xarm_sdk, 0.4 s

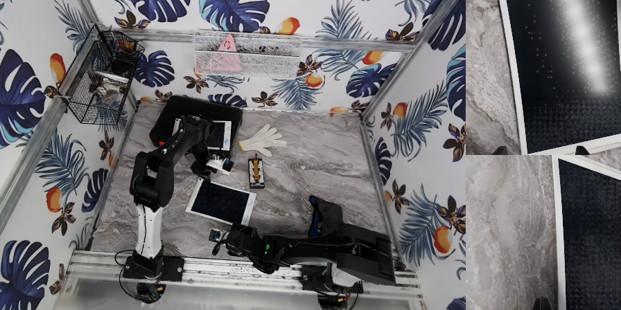R 130 58 51, 47 53 -70, 88 -23 42, 0. L 330 137 94, -27 -27 -92, -92 35 17, 50. Camera -90 38 944, 52 2 -85, 6 -100 1
right.set_servo_cartesian([129.6, 57.5, 50.8, 149.3, -35.4, 94.0])
right.set_gripper_position(0)
left.set_servo_cartesian([329.7, 137.4, 94.2, 169.5, -19.9, -107.1])
left.set_gripper_position(455)

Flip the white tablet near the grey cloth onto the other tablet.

right.set_servo_cartesian([121.9, 76.9, 76.9, 147.4, -39.0, 98.9])
left.set_servo_cartesian([320.8, 137.5, 89.4, 164.6, -19.4, -107.5])
left.set_gripper_position(459)
